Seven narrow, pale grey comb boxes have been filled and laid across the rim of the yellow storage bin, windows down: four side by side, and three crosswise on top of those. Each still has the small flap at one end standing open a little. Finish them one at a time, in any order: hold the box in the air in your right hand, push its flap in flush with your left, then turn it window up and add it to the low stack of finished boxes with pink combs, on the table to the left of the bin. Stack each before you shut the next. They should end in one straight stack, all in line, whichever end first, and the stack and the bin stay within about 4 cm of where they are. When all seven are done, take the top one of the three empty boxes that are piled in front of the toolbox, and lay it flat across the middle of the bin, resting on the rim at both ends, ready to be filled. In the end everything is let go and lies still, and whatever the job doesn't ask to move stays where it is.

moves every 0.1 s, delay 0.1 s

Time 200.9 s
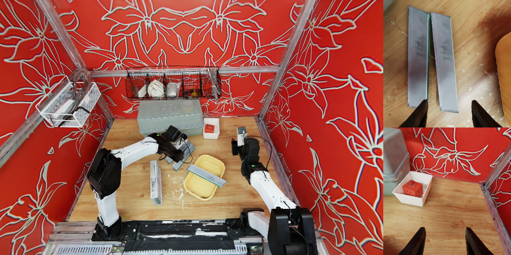C548 R558667379501535594599487504049 L477697371525593526577497436053

L494518503500496505500
L494518503500496505500
L495515502499497505500
L497509501500498503500
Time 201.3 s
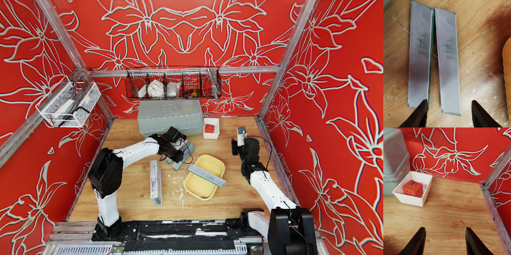C548 R558667379501535594599487504049 L476700371522594527579499439053

L499503501
hold
hold
hold
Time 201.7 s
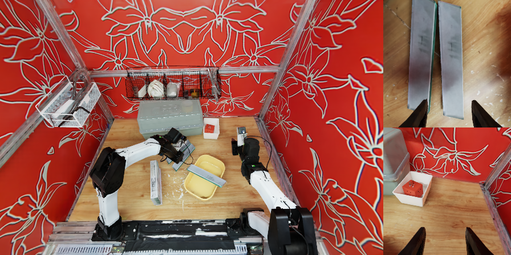C548 R558667379501535594599487504049 L475702372520594527580501440053

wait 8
L504503502
L507507505500499500500
L509512507500498500500
L511516508
L510518509500496500500
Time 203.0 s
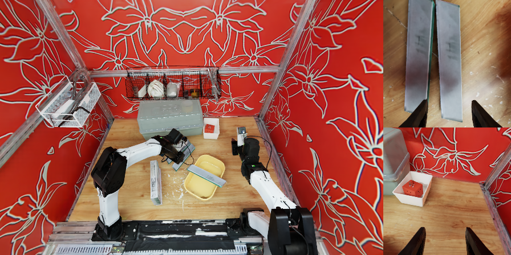C548 R558667379501535594599487504049 L476704371519594527580500440053

L508515510501496500500
L507508510502497499500
L505508510502497499500
L504509509502498499500
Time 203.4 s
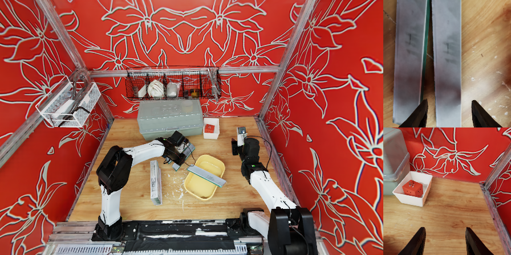C548 R558667379501535594599487504049 L478709372519595526581500442053

L502512507
L501514505
L499516503
L499517502
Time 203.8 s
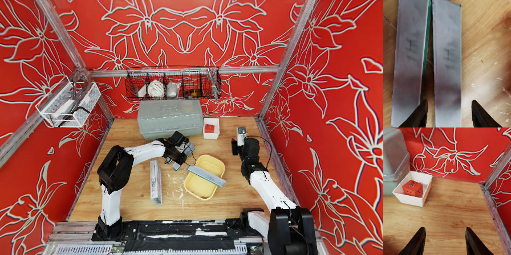C548 R558667379501535594599487504049 L479710373520594528582500442053

L498516502
L498513502
L499510502
L499509502
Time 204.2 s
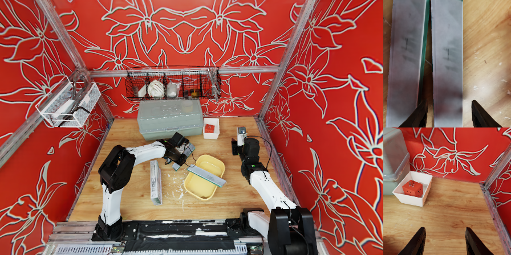C548 R558667379501535594599487504049 L479712373520594528582500442053

L498509501
L498509501
L498507501
L498504501
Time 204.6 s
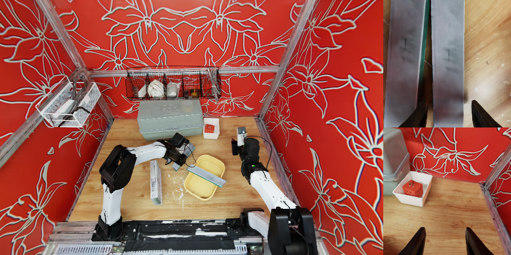C548 R558667379501535594599487504049 L479713374520594528582500443053

hold
hold
hold
L500499501500500500495
L500499501500500500495
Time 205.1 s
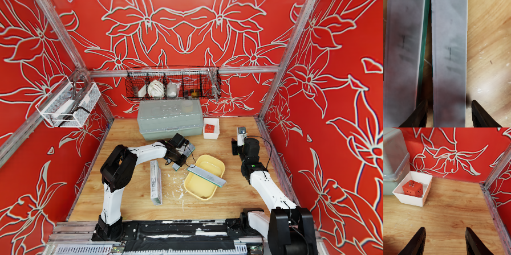C548 R558667379501535594599487504049 L478714374519594528582500443052

L500499501500500500492
L500499500500500500492
L501499500500500500492
L501499500500500500492
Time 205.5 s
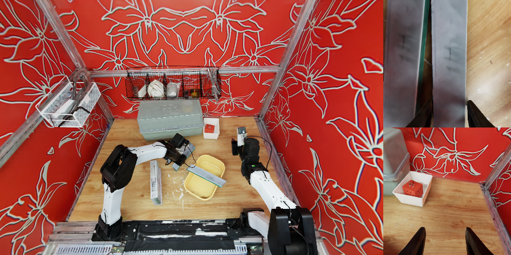C548 R558667379501535594599487504049 L478714374519594528582500443040

L500499500500500500492
L500499501501500500492
L500499501500500500495
L500499501500500500495
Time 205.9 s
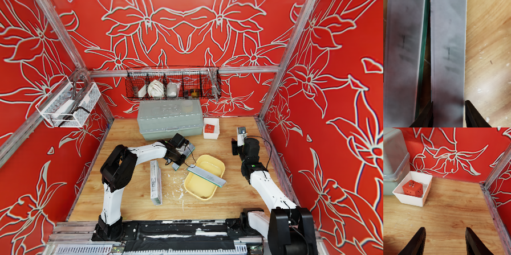C548 R558667379501535594599487504049 L478714374519594528582500443037

L500497500500500500506
L501494500
L501486500
L500478501
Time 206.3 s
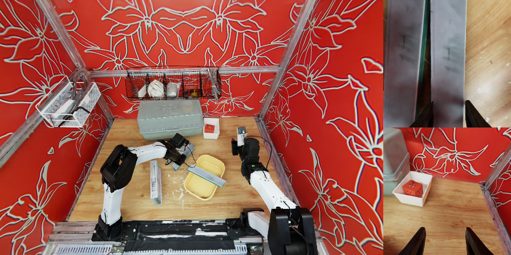C548 R558667379501535594599487504049 L478714374518594527582501443037

L497473503
L493470505
L487471510
L481472516
